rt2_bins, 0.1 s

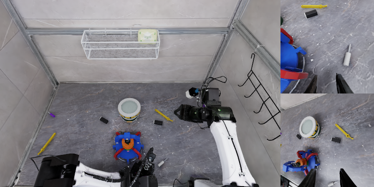R 298 -251 249, 52 42 -74, 9 -89 -45, 41. L 129 -97 60, 70 -39 -60, -54 -84 -10, 30. Camera -120 -51 885, 65 -1 -76, -2 -100 0

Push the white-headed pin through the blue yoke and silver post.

0 128 128 128 128 128 128 137 128 125 125 130 132 120 170
